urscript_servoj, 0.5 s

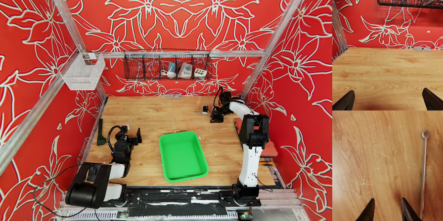R joints 0 128 103 -55 -18 -74, 474 -251 56, 20 32 -93, 96 -26 11, 38. L joints -7 76 6 62 -8 -3, 336 281 137, 99 0 -13, 1 -100 5, 92. Camera -130 67 873, 64 0 -76, 0 -100 -1
servoj([0.0045, 2.2276, 1.7984, -0.9524, -0.3224, -1.2999]) # right
rq_move(150) # right
servoj([-0.1295, 1.3284, 0.1129, 1.0799, -0.1333, -0.0589]) # left
rq_move(0) # left

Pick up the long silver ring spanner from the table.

servoj([-0.0094, 2.4091, 2.1003, -0.9964, -0.3333, -1.3040]) # right
rq_move(153) # right
